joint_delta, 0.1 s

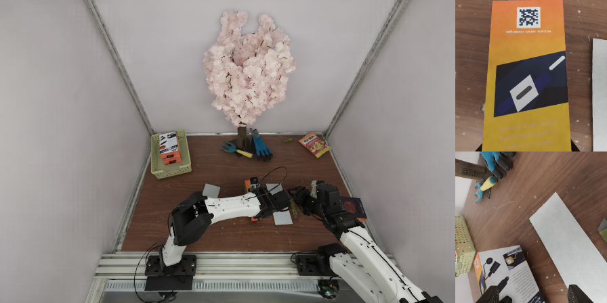R joints 12 42 26 -24 -12 62, 248 -214 136, 68 37 -64, -39 -56 -73, 59. L joints -69 114 87 -52 -32 -73, 237 -47 94, 55 5 -83, 12 -99 3, 50. Camera -120 59 887, 64 2 -77, 0 -100 -2

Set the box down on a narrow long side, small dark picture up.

R497506513492491499501 L498514487497485495528
